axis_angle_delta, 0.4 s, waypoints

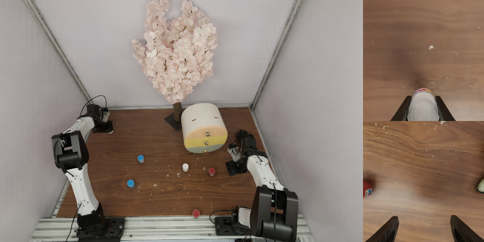R 244 -332 60, 24 6 -97, 23 -97 0, 66. L 530 401 49, 45 -1 -89, 0 -100 1, 32. Camera -121 -76 890, 64 2 -77, -1 -100 -3

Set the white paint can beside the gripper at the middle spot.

right position: 0.0 0.0 0.0
left position: -10.0 -14.2 4.4; rotation: 0.01 -0.12 -0.99 14.9; gripper: 2.8
